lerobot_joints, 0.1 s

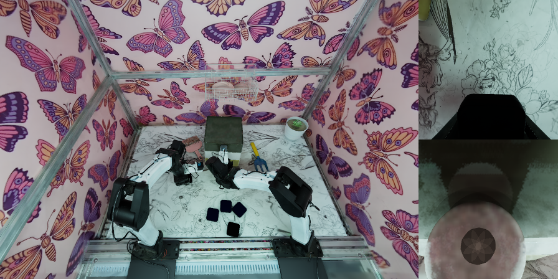R joints 51 115 71 0 48 35, 402 -3 106, 87 -8 -48, -10 -100 -1, 29. L joints -15 96 67 -54 12 64, 302 188 87, 7 -24 -97, -98 -19 -3, 57. Camera -105 61 898, 63 0 -78, -1 -100 -2
{"right_j1.pos": 51.3, "right_j2.pos": 115.4, "right_j3.pos": 71.3, "right_j4.pos": 0.0, "right_j5.pos": 47.8, "right_j6.pos": 35.4, "right_grip.pos": 32, "left_j1.pos": -14.5, "left_j2.pos": 95.7, "left_j3.pos": 66.6, "left_j4.pos": -53.6, "left_j5.pos": 11.7, "left_j6.pos": 63.8, "left_grip.pos": 61}

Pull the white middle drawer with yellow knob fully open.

{"right_j1.pos": 51.7, "right_j2.pos": 114.9, "right_j3.pos": 71.0, "right_j4.pos": -1.1, "right_j5.pos": 47.8, "right_j6.pos": 35.6, "right_grip.pos": 0, "left_j1.pos": -14.5, "left_j2.pos": 95.9, "left_j3.pos": 66.6, "left_j4.pos": -53.6, "left_j5.pos": 11.6, "left_j6.pos": 63.7, "left_grip.pos": 17}
